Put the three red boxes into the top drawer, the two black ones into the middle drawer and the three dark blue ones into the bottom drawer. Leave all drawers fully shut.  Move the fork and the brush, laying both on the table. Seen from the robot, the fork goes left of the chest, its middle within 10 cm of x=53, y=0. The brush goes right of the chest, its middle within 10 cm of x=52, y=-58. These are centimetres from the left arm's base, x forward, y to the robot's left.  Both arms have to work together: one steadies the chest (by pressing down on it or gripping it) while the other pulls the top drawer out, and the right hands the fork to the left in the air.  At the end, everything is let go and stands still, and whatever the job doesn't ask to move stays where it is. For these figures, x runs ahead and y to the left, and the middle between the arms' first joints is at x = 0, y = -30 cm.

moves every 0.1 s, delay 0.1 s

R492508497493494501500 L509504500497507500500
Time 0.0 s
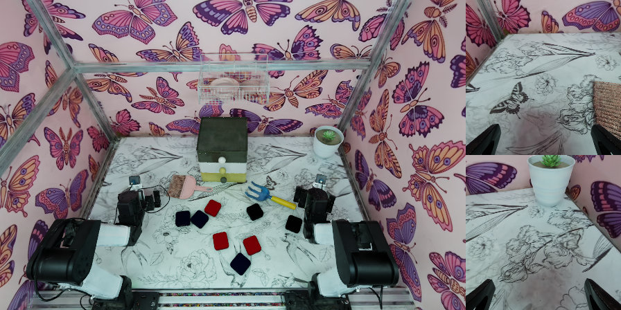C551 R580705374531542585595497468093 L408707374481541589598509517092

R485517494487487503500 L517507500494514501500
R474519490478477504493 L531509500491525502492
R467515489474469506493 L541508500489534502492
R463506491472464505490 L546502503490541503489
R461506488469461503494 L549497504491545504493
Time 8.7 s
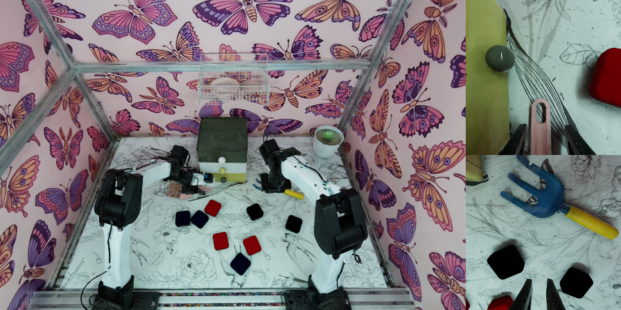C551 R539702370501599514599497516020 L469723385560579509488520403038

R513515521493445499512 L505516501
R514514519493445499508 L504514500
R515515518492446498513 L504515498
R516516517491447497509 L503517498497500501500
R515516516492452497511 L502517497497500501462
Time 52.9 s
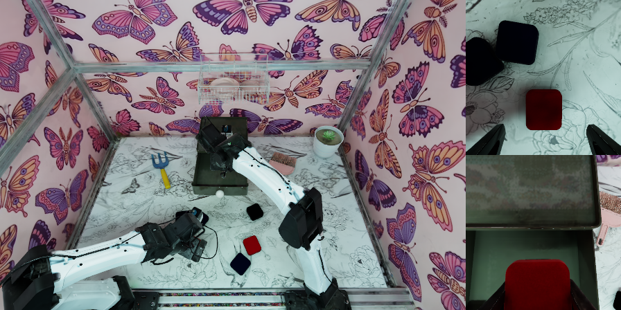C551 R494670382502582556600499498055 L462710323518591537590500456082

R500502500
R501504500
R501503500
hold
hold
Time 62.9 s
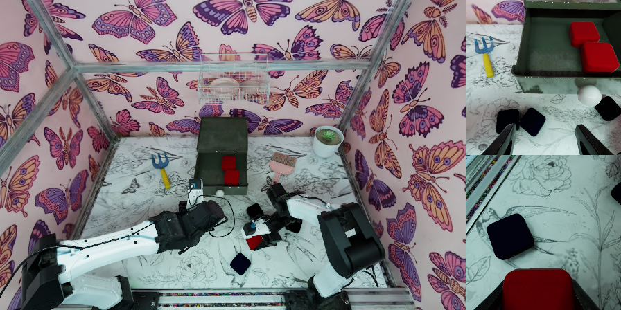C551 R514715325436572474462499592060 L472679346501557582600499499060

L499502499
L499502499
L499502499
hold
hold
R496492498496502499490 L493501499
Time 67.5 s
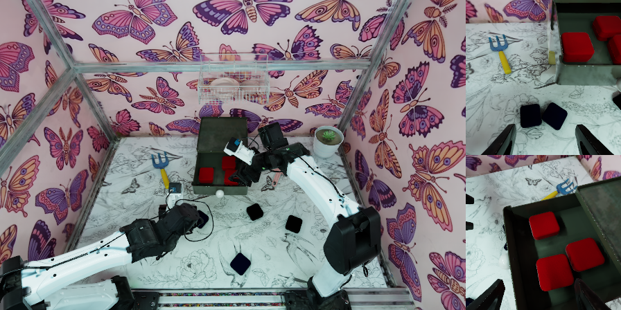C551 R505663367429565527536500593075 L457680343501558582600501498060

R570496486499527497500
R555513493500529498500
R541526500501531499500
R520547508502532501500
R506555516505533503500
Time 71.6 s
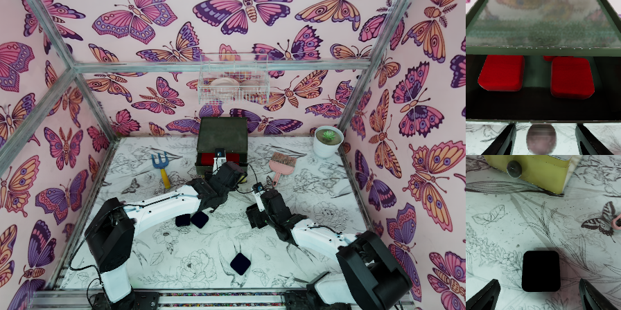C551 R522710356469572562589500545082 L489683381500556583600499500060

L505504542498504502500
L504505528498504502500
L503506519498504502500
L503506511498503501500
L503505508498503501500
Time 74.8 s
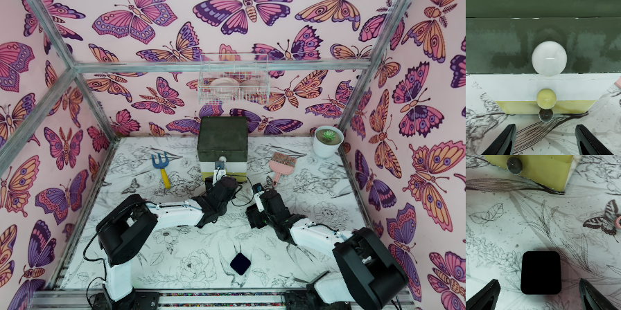C551 R521713357469572562589500545082 L487696383501540591600500499060

R495522520506499502500
R496521518505499502500
R496513515505499502500
R497507512504500502500
R499501509504500502500
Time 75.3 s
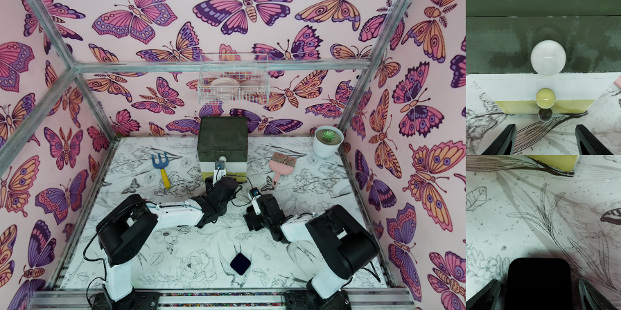C551 R520725360469574560589499546082 L488696383501541591600500498060

R501500507
R502503505
R502505504
R503505502500500500460
R505506500499501499460
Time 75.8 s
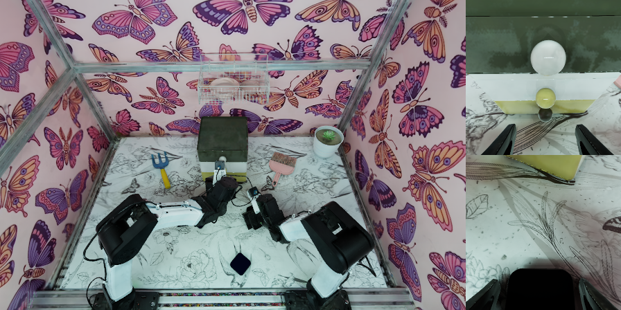C551 R519725362467571562588500547073 L488696383501541591600500498060

R506507498498501498460
R507507497497501498460
R509504493496502497460
R511500488494502496460
R516489486493505495490
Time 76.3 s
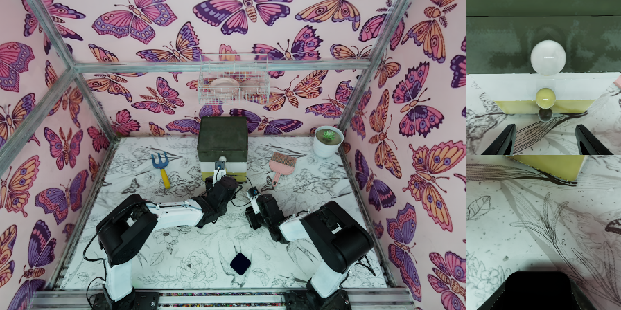C551 R518725362467571562588500547056 L488696383501541591600500498060

R521477486492508495490
R525461500495516496490
R527450514497521497490
R529442530499528498490
R534440537500532498490
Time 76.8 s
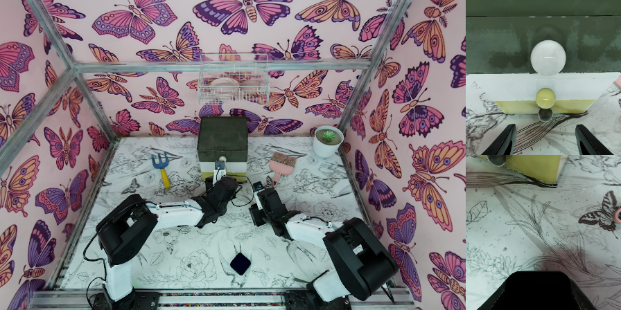C551 R524711362478575562594499534056 L488696383501541591600500498060

R534443538500532499490
R532446536501530499490
R524458529501523500490
R517470524502516500490
R513484513501510500490
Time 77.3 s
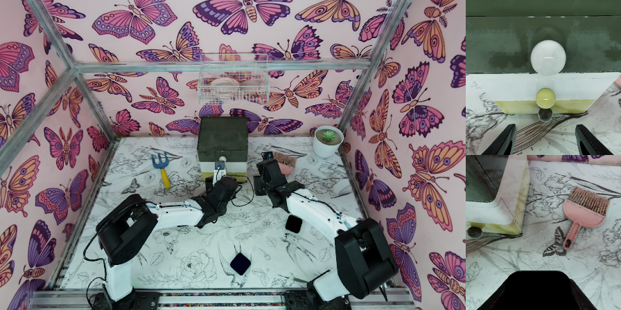C551 R530690377496572569600500506056 L488696383501541591600500498060

R511490508501507499490
R509492505501506499490
R508491506502505500490
R507490507503504500490
R506489507503504500490
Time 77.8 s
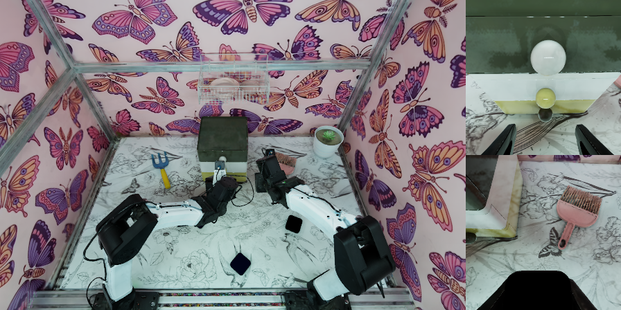C551 R532690377499574568600499503056 L488696383501541591600500498060

R505490507503504500490
R503493505502503501490
R502498502
hold
hold
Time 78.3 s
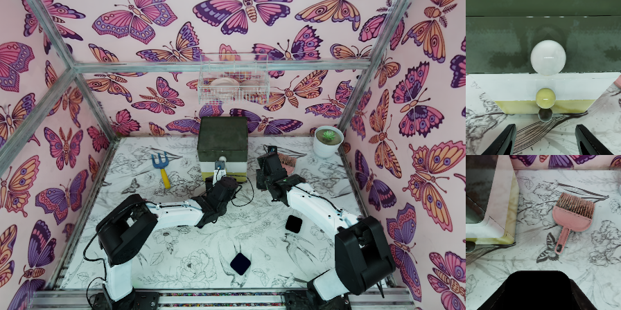C551 R533688379501572570600500499056 L488696383501541591600500498060

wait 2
L502497510501500498500
L504494520501500497500
L506498529501500497500
L507503537
L504512535
L503516530
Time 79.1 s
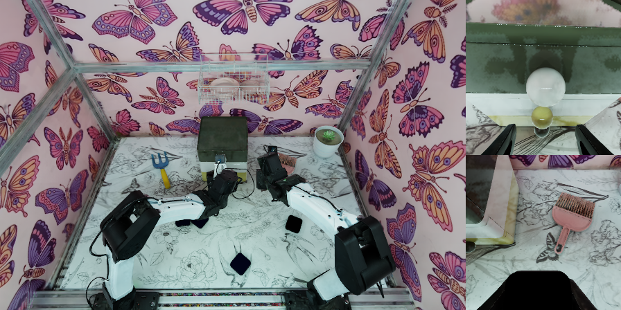C551 R533688379501572570600500499056 L489695390502540592600497499060

L503511522
L504505517502500500500
L504501512502500499460
L504500510502500499460
L502501508501500500460
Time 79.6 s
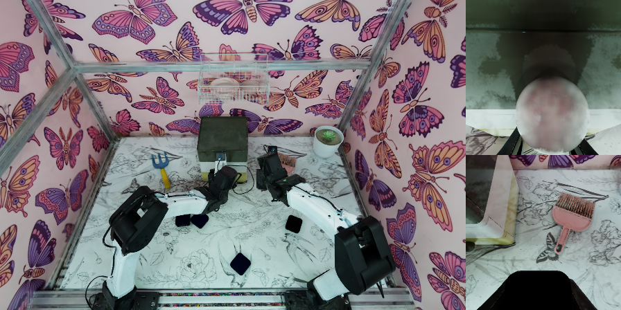C551 R533688379501572570600500499056 L488699395501541591600498499029

L503502507501500500472
L503502506501500500472
L502503506501500500472
L501502497502498500490
L500501488502497499490
L498502475502496499490
L495502462501495499490
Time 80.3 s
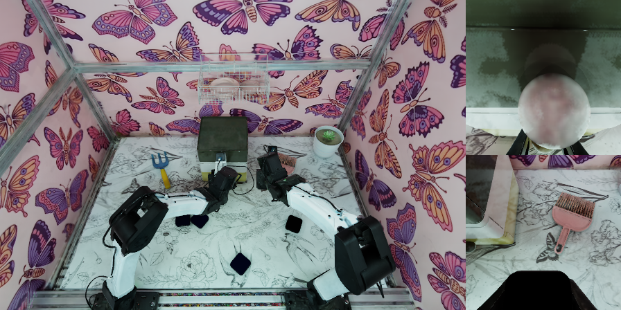C551 R533688379501572570600500499056 L488699393501540592600498499029

L493504448500495500490
L490507440499495501490
L490507438499495501490
L490507440499495501490
L491507452499496502490
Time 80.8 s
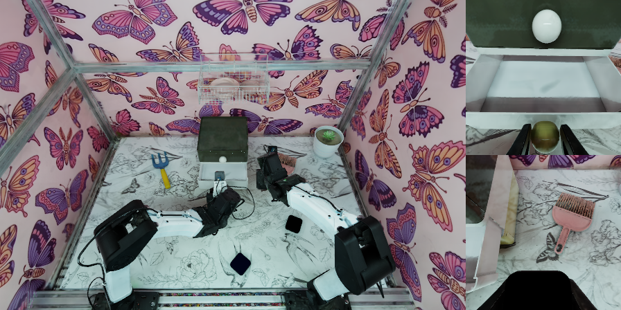C551 R533688379501572570600500499056 L488699371501540592600498500029

L492507461499497502490
L494506476499498502490
L495506486
L495505494499499502524
R501501500 L495505496499499502524
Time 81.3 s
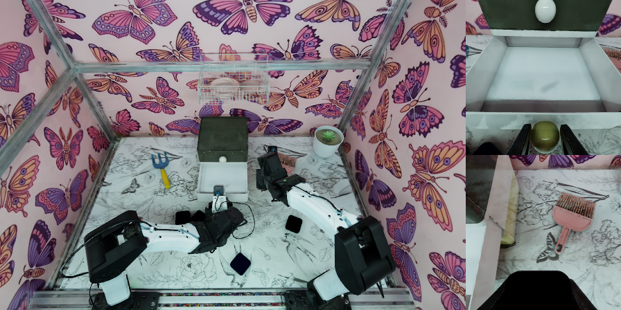C551 R533688379501572570600500499056 L488699360501540592600498500030

R496501500500501499490 L495506497499499502521
R491501501500502499490 L497504498
R476501503500503499490 L497501493499498502500
R462497506500504500490 L496500488499498503500
R446492509501504500490 L490494476499498503500
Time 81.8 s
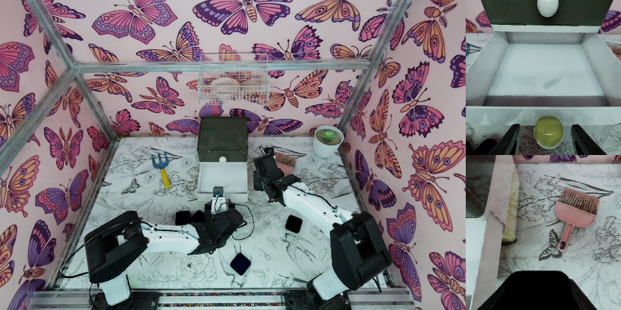C551 R529691379502574568600499499056 L487701358501541591600499500051

R439491510502505500490 L483486469
R437493509502505499490 L466484470501499501500
R437495508501505499490 L452486476502500501500
R444495508501505498490 L438495488502500502506
R449494508501504499490 L434498497502501502506
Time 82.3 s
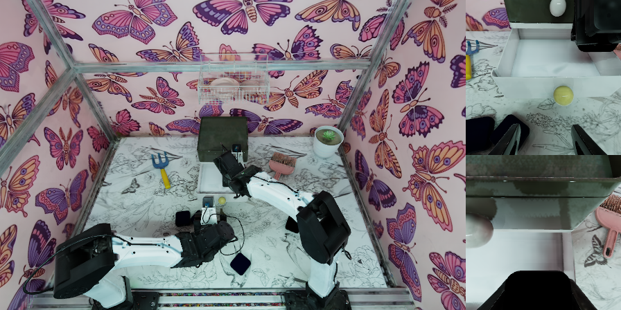C551 R497690384499574568600500501056 L475696346503541591600499497054

R464494506502503499490 L445500504501499501500
R475494505502502499490 L459500504501498501500
R490495503502502498490 L483499503
R498494503502503498490 L494501502
R501495501502503498490
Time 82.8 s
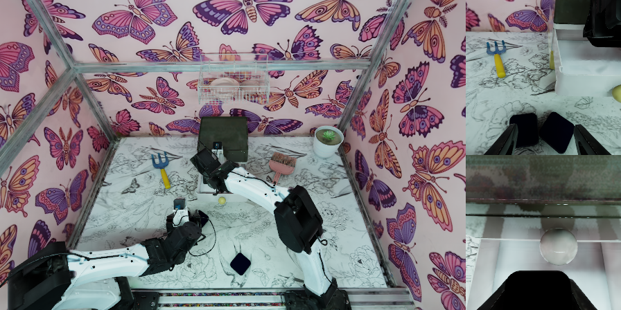C551 R485690386499573568600501501056 L458696346500540592600499500057

R501495501502502498490
R501495501502502499490
R500495501502502499490 L499500502
R500495501
R499497501
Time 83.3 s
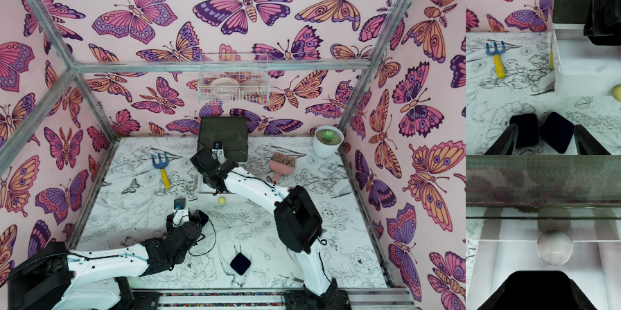C551 R486689386500573569600500500056 L458696346500540592600500500057

hold
hold
hold
hold
hold
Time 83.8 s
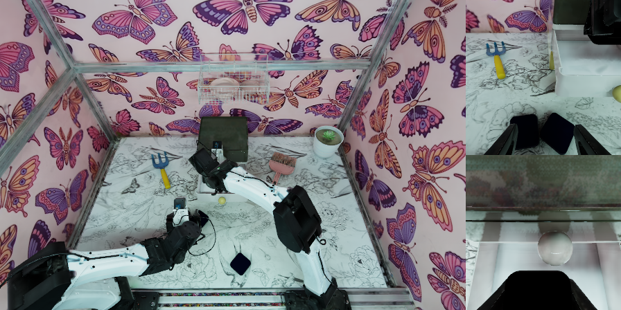C551 R486689386502572569600499499056 L458696347500540592600500500057

hold
R499506500
R499513501501500501490 L500501500
R498523501502500502490
R498531501
R498535501
R497533502
R498529501502500502490
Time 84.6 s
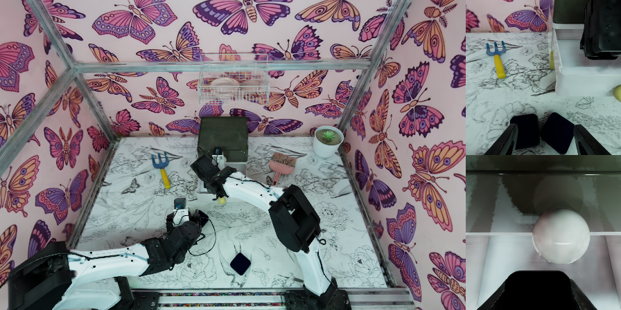C551 R486698385502572569600499499056 L458697347500540592600500500057

R499526500501501501490
R500518500
R500513499500500500490
R502510498500500500514
R502510497499500499512
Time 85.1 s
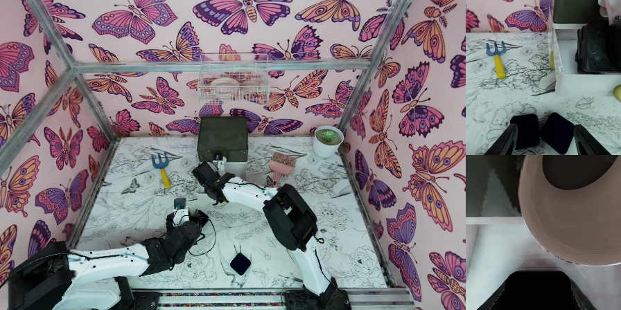C551 R486704386502572570600499498056 L458697347500540592600500500057

R503510497499500499511
R503510497
R503500496
R503490496498499498500
R504480495497498498500
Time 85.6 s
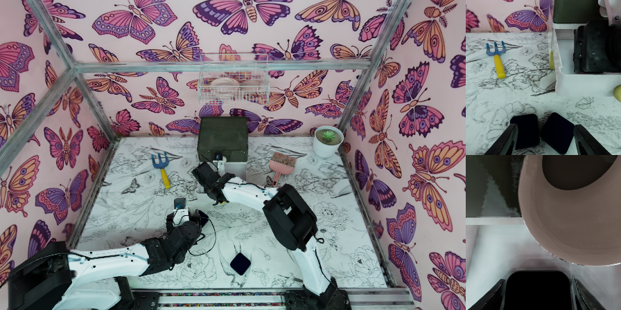C551 R486704386502572570600499498067 L458697347500540592600500500057

R504469494496497497500
R507460490495491499500 L507500501
R511454486494486501500 L515500503500499499500
R528458475491476501500 L535499506
R541463468489470501500 L553493510502498497500
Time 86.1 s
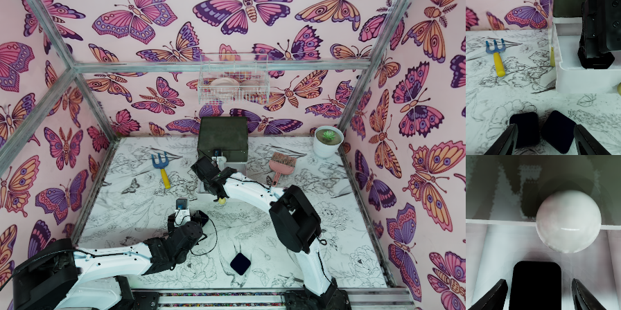C551 R488694382497575566600498507067 L461699347499542591600502500057

R558476460486466498506 L565490511502499497500
R559483456485463497506 L564492510
R558491452485460496506 L549493507502498500500
R557495451486459495500 L535494505501499501500
R554505453487459494500 L516495501
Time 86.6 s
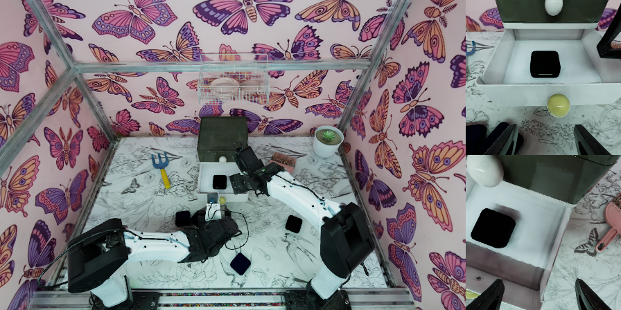C551 R512687371482585550593497537074 L485698352503542591600499498057

R552514455489459494500 L506495500
R550527456489459493505 L502495498
R549534457490459492505 L502496498
R548536459491459491505 L502495499
R549535460492460491500 L503495499
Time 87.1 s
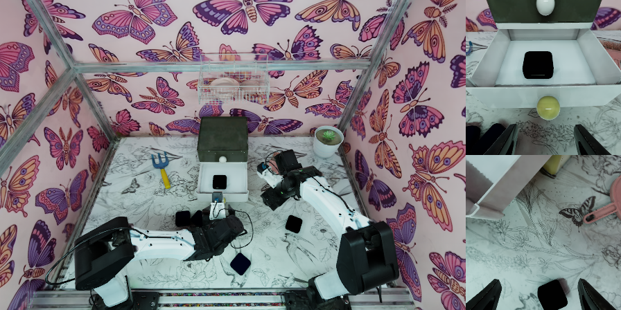C551 R540698358479594526569496572080 L487698352502542591600500498057

R546531463493464492500 L502496499
R543530465494468493500 L501498499
R529522471495477497500
R519517476495485500500
R508508485497491501500
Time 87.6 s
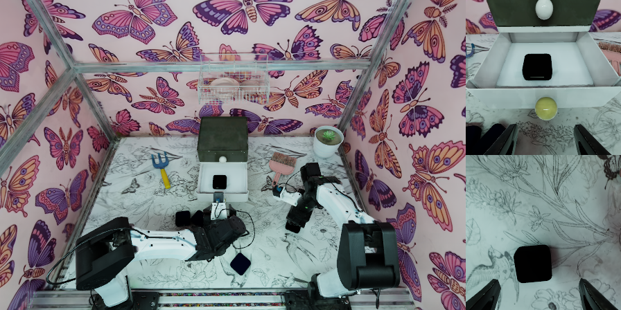C551 R557709349484598513547496588082 L487697352501541591600501499057

R502504489498494502500
R498502490498496503500
R497502490498497503500
R497502490497498503500
R497501491497498503500
